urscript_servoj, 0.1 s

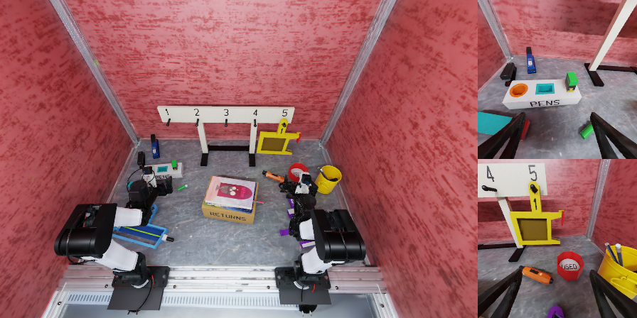R joints 0 89 10 75 5 4, 362 -322 148, 99 -10 -6, -10 -99 -3, 95. L joints 2 90 21 49 3 -4, 390 307 100, 94 -2 -35, 0 -100 8, 95. Camera -125 -63 881, 63 0 -77, 1 -100 0
servoj([-0.0068, 1.5456, 0.1818, 1.3045, 0.0885, 0.0707]) # right
rq_move(2) # right
servoj([0.0357, 1.5643, 0.3648, 0.8594, 0.0490, -0.0711]) # left
rq_move(0) # left

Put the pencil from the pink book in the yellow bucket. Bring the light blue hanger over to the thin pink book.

servoj([-0.0326, 1.4579, 0.1950, 1.0879, -0.0819, 0.0004]) # right
rq_move(107) # right
servoj([0.0503, 1.4904, 0.3958, 0.5675, 0.0689, -0.0198]) # left
rq_move(93) # left
